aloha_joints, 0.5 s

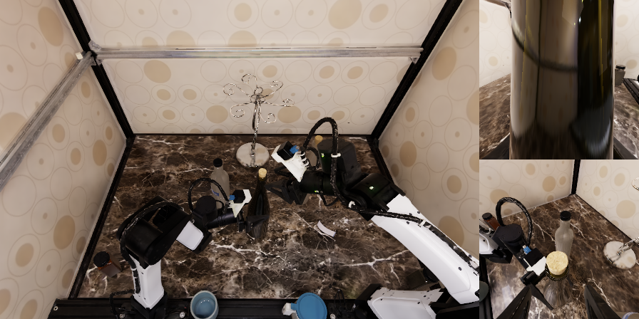R joints 37 73 77 -36 -21 -12, 268 -35 335, 41 77 -49, 88 -48 -2, 55. L joints -36 107 29 78 42 1, 283 -13 154, 26 -96 -1, -96 -26 0, 69. Camera -127 54 899, 63 0 -77, 1 -100 0
[-0.621, 1.872, 0.510, 1.356, 0.728, 0.015, 0.73, 0.644, 1.267, 1.336, -0.635, -0.374, -0.216, 0.58]

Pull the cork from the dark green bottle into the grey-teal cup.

[-0.613, 1.904, 0.520, 1.375, 0.744, 0.015, 0.31, 0.673, 1.311, 1.366, -0.556, -0.336, -0.179, 0.59]
